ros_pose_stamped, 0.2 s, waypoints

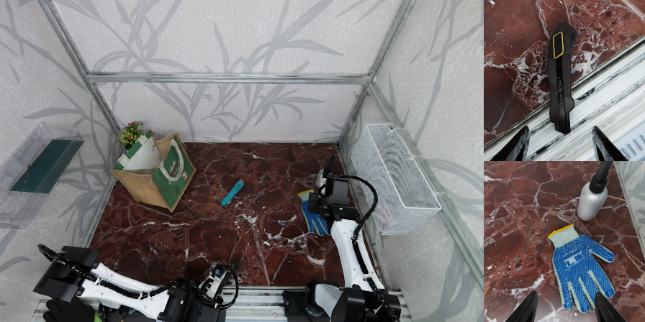R 310 -347 165, 63 -8 -77, -13 -99 0, 58. L 21 35 61, 40 -26 -88, -55 -84 -1, 61. Camera -120 -62 929, 63 0 -78, 1 -100 0
right_pose: {position: {x: 0.3103, y: -0.3466, z: 0.1649}, orientation: {x: 0.940, y: -0.059, z: 0.337, w: 0.024}}
right_gripper: {position: 0.0578}
left_pose: {position: {x: 0.0207, y: 0.0353, z: 0.0608}, orientation: {x: 0.929, y: -0.277, z: 0.237, w: 0.067}}
left_gripper: {position: 0.0612}

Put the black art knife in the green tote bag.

right_pose: {position: {x: 0.3103, y: -0.3466, z: 0.1649}, orientation: {x: 0.940, y: -0.058, z: 0.337, w: 0.024}}
right_gripper: {position: 0.0577}
left_pose: {position: {x: 0.0273, y: 0.0286, z: 0.0582}, orientation: {x: 0.924, y: -0.274, z: 0.257, w: 0.074}}
left_gripper: {position: 0.0615}
